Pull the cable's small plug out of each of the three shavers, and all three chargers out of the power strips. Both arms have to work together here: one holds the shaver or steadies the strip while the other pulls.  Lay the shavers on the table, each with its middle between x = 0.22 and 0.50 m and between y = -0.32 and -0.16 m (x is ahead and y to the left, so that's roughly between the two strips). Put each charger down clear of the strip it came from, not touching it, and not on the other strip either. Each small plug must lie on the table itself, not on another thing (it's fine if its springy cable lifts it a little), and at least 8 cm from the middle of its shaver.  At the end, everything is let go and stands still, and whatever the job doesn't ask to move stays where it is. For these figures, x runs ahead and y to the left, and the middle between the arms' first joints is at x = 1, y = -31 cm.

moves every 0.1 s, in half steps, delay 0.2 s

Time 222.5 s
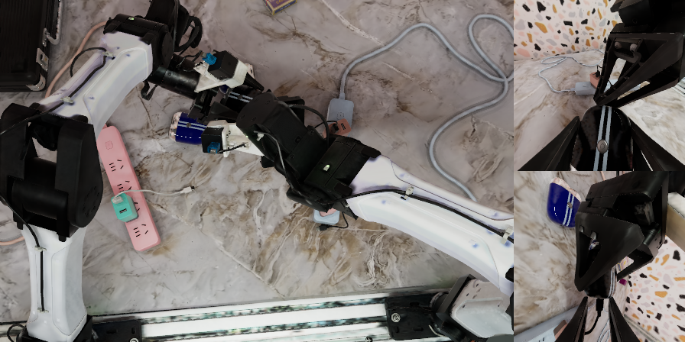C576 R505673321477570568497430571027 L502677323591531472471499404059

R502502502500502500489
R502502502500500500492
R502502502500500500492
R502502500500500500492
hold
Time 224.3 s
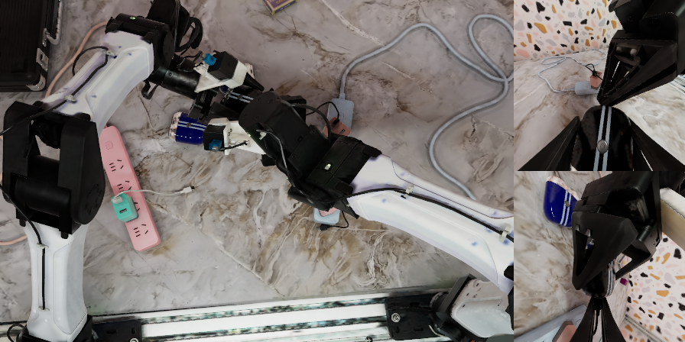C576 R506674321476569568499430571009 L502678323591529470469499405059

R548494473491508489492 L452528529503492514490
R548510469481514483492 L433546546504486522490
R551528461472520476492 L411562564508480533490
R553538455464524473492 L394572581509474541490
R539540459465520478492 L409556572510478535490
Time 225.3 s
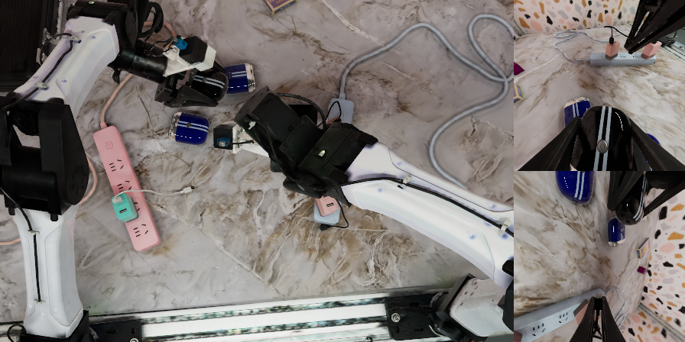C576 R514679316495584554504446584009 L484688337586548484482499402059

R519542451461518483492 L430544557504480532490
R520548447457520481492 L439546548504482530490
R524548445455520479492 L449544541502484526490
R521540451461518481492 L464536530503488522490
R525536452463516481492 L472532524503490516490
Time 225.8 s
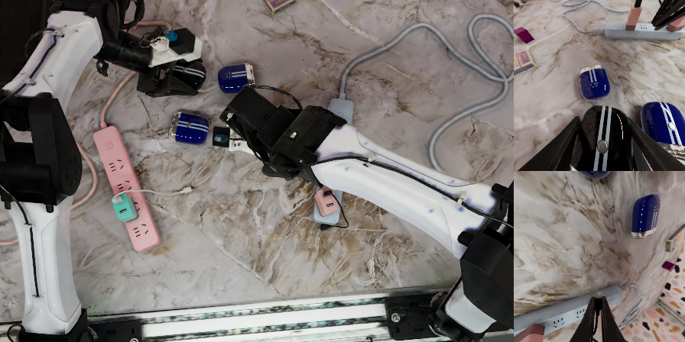C576 R515687313508593537511462592009 L474695345578562493492498400059

R525528452465516484492 L479530519501492512490
R521524455467514486492 L483530517501492508490
R519524457469512486492 L483532513499494508490
R519516457475510486492 L483526511500494506490
R517514459475508488492 L483518509500494506490
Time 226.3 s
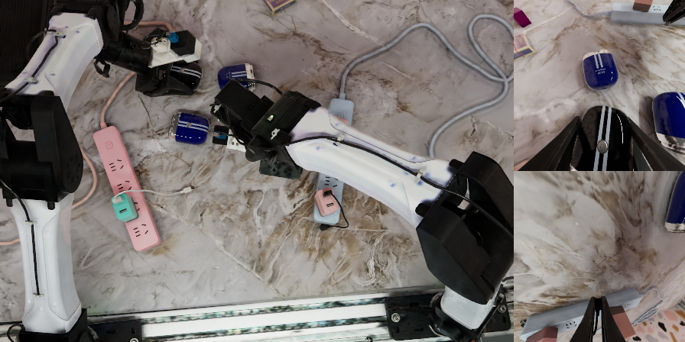C576 R517694310517596523518474595009 L472700347576565494493499400059

R515514459475508488492 L483512509502494506490
R515516459475508488492 L483510509502494506490
R515518459473508486492 L485510507500494506490
R515512459477506488492 L486510505500494506490
R513506463481504491492 L486508503500494506490
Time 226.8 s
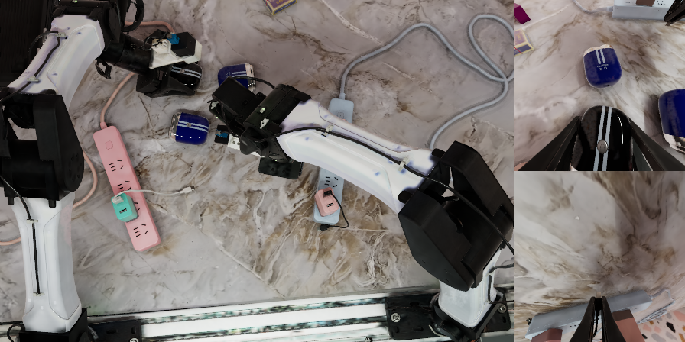C576 R518697309521597515521480596009 L472701348576565495494499400059

R513500463482504493492 L490504503500496504536
R508500464484502493492 L492502501500498506536
R508500464484502495492 L492502501499498508530
R508500466484502495492 L494502502500498506500
R508500468486500495492 L496502502
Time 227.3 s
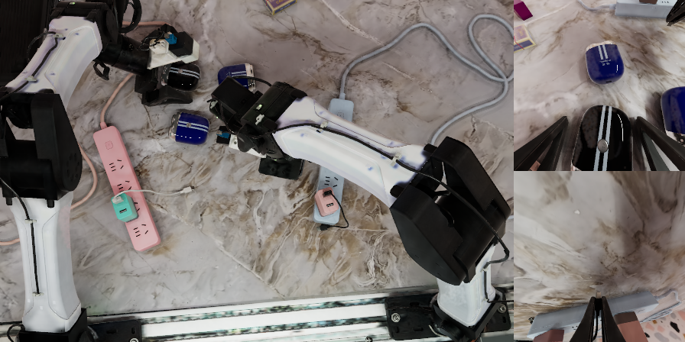C576 R518697308523597512523483596009 L471702348576565496496499400093

R508500476490500495492 L496502500
R505502484494500496492
R503502490496500496516
R500502494498500498516
R498500498500498500512
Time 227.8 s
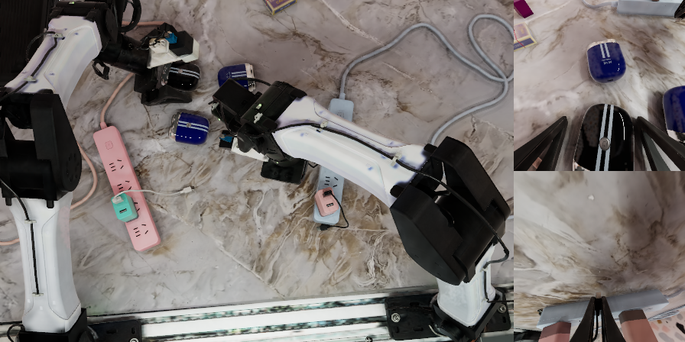C576 R520697305525597506524488596011 L471702348575566497497499400093

hold
R502496504
R502496504
R502496504
R502496504
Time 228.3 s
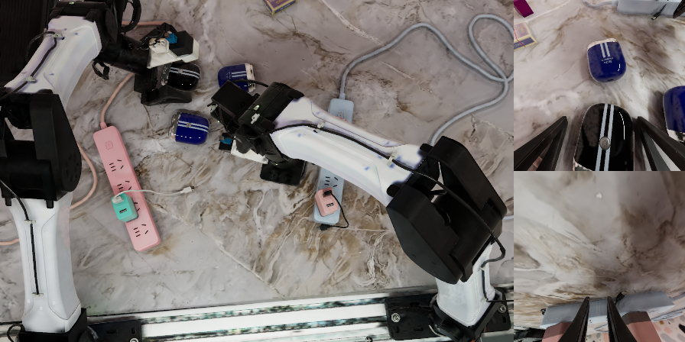C576 R519698304525597505524489596023 L470702348575566497497499400093

R500496504
R502496504
R500496504
R500496502
R502496502
R502496502
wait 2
R500496500
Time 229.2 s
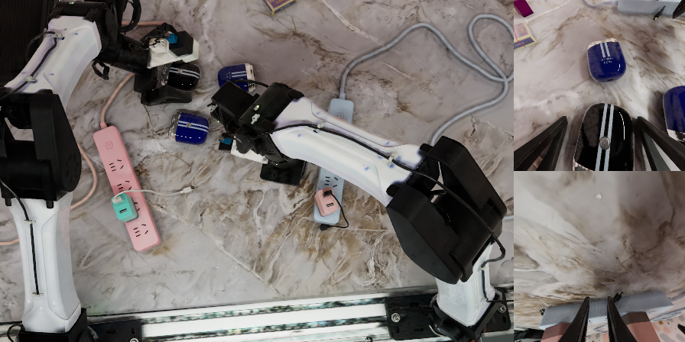C576 R519698304525597505523489597023 L470702348575566497497499400094

hold
hold
hold
hold
hold
hold
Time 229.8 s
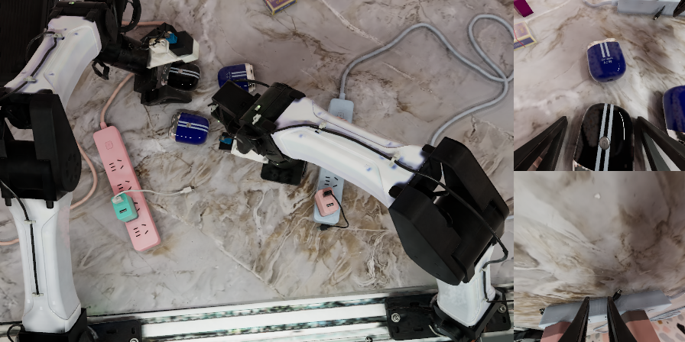C576 R520698304525597506523488596023 L470702348575567497497499400094

R496486500497498510500 L494470500
R492470497497496520500 L486440499
R488448497494492536500 L493408485500500498500
R482434497493490548500 L505376480505498490500
R488438499491492547500 L534382470513498483500
R488450497489490543500 L557402462515498479500
R488462493487488539500 L575434459516498475500
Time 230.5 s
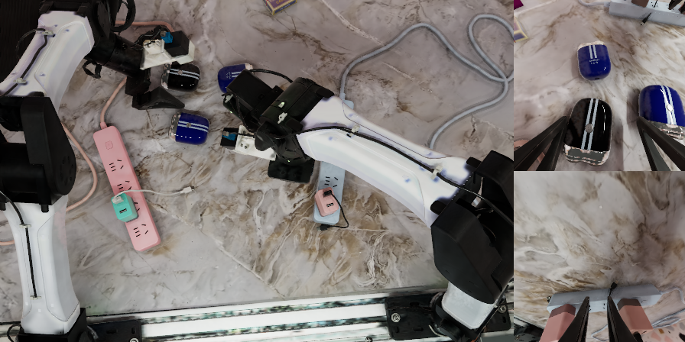C576 R519687304507600507522492597023 L468693341572569492497492400094

R486482493488490529500 L569452489518498475500
R490480493490490529477 L575454493520498473470
R492474493490490533477 L575446495524496470470
R496464494489490537492 L582440479524496468484
R492468497494492532500 L568434501526498470500
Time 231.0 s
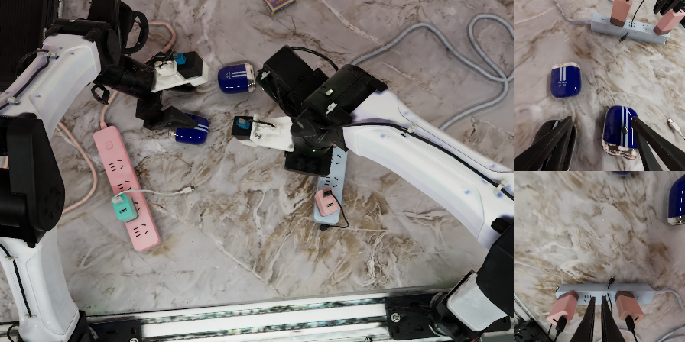C576 R520681303489599502517500598000 L476692327574567491499488401065

R494474498494492534500 L576432503526498468500
R498480494492490536500 L578436497524498466500
R506480494489490539500 L584440476520498465500
R498480498494492532500 L573436493520500467500
R498482496494488534500 L577432495522500467500
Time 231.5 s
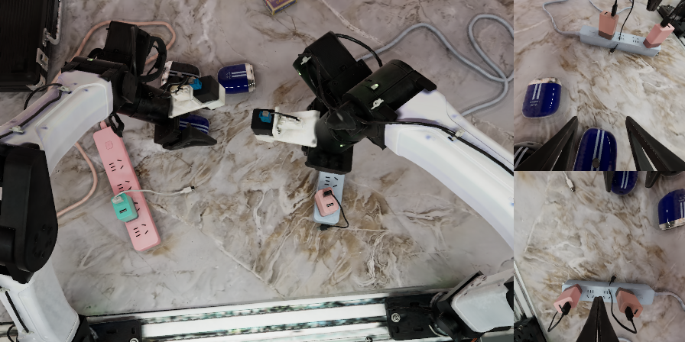C576 R524676303472596499515506599000 L485691317577563494501489401064

R504488494493488538500 L579430491522500465500
R517490491491488541500 L584434472520500465500
R510488497494490534500 L573432489522502467500
R502488496498488536500 L577428491522502465500
R502494494497486540500 L579428487523500463500
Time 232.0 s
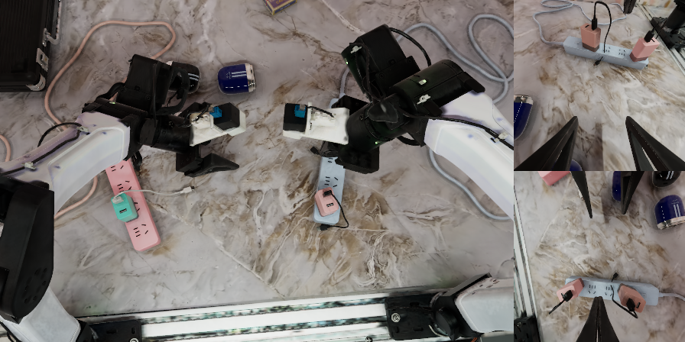C576 R530674302457590495512511599000 L496690306581559495502489401064

R513500489495486544500 L584430472521500463500
R508496497496490536500 L575430485520502467500
R498498500497488538500 L577428491524502468500
R496502498497486542500 L577430489524500468500
R502512494495486546500 L582434471522498465500
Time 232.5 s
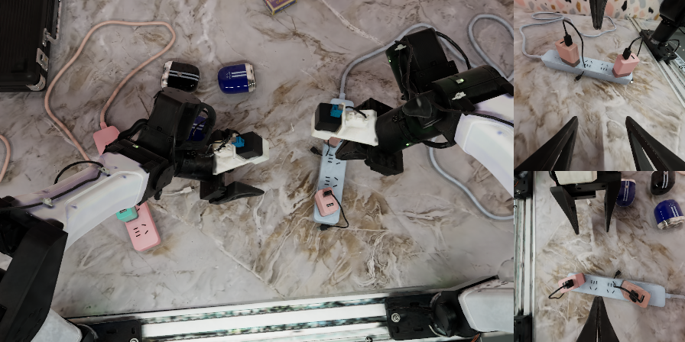C576 R535675301444582491506514599000 L505689297585552497503489401064

R500510498495490538500 L571434483522500467500
R492516499495490538500 L571434491522500467500
R488520499493490538500 L568432497524498466500
R490524499491492538500 L569438491524500468500
R494522502492494534500 L565442484522502467500
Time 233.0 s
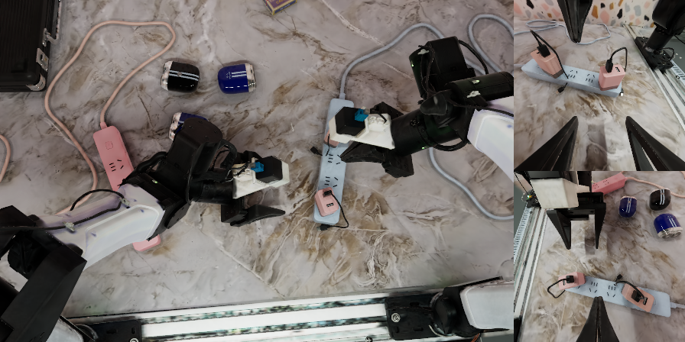C576 R537679300431571487497515599000 L513690288588548500505490401064

R492514501496494532500 L558440496520500469500
R490512501496494532500 L546440507520500471500
R492514501494496532500 L537444513518502475500
R494516500492496530500 L531448514516504477500
R494516500492498528500 L529450512515506479500
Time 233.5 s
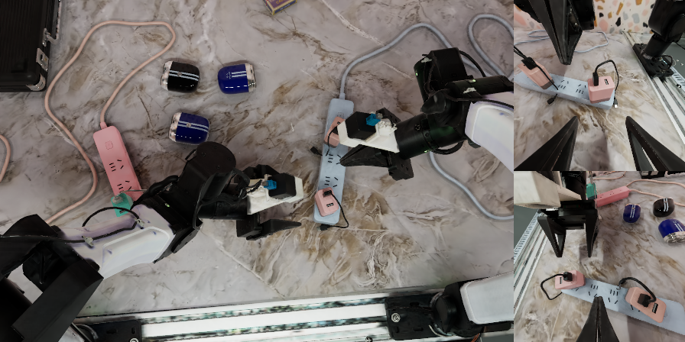C576 R537683300423562484491515598000 L519689284590544503507492401064

R494512500492498528500 L527452510515506479500
R494512500492498528500 L527452510515508479500
R494512500492500526500 L525456510513508481500
R494506500493502522500 L524462508511506483500
R494500500493502518500 L520466507511506487500
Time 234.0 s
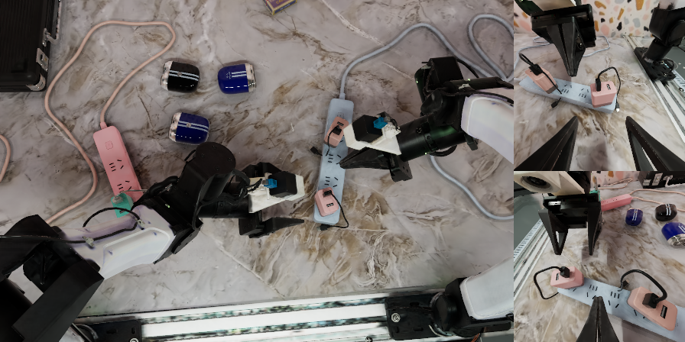C576 R538687300418554481487515598000 L520687285591541504506494400064

R494498502491502515500 L514474505509504489500
R494498502491504513500 L508482505506502494500
R494498502489504513500 L502494502
R494496502489504513500
R496498502491504511500
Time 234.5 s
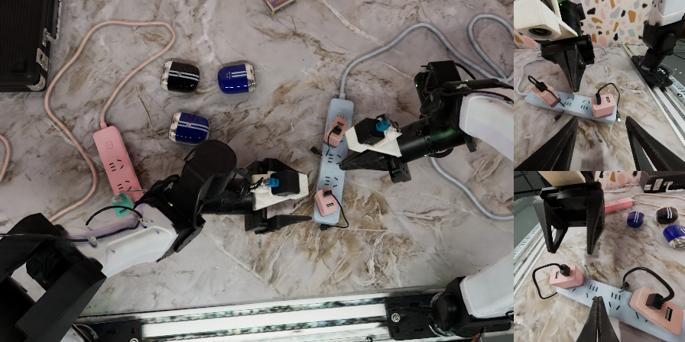C576 R538687300417552480486514598000 L522683285594535503504499400064

R496494500493504508500
R498492500
R498494500
hold
hold
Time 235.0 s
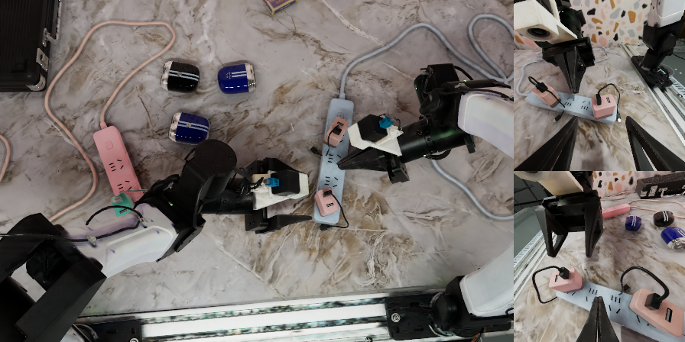C576 R537687300414546480487517598000 L522683285594535503504499400064

hold
R494514502 L500504502500490500500
R486530505 L502508504500480500500
R480542505 L504514502500466500500
R478550504 L504520502498454500500
R482546501 L503518510498446500500
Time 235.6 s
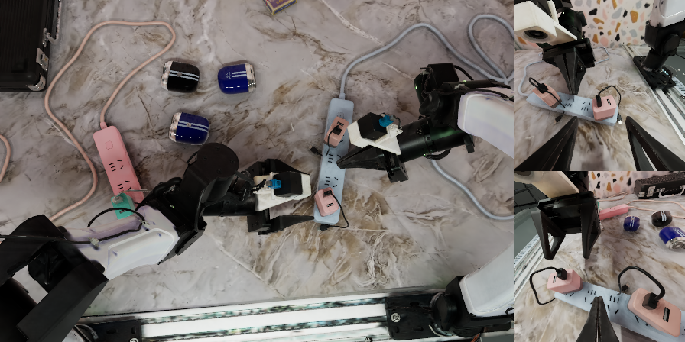C576 R536689301414546481488517598000 L524684285593535508508499400064

R488540503 L503512522500442498500
R496532502502498496500 L500508532500444496500
R500528498503498492500 L496512534500448496500
R502528494503496490500 L508520535500460498500
R507532492503496486500 L520524531500472498500
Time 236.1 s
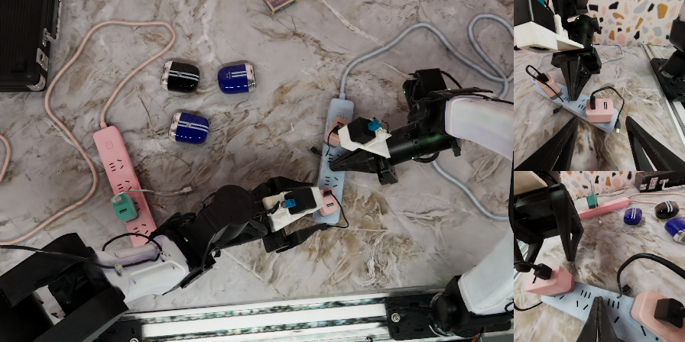C576 R535695301414547481488519598000 L527686283588536530532500405064

R511542489501494480500 L532522532500482498500
R515552487500494476500 L542510533500488494500
R523566484500492468500 L528498524503490492500
R527574482500492464500 L513496515500492494500
R531580480501490460500 L499496508500492496500
